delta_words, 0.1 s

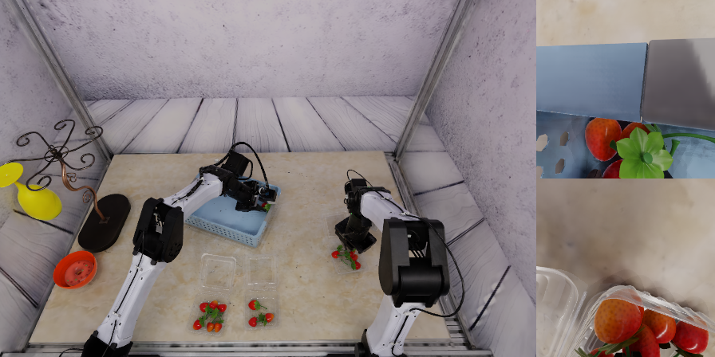R 239 830 441, 0 100 -1, 57 -1 -82, 1. L -23 852 618, 63 77 9, -23 31 -92, 28. Camera 874, -1 75 66, 100 1 0

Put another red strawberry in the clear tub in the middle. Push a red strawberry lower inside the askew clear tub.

R right 0 close 1 L left 2 down 4 near 1 tipleft 1 close 16
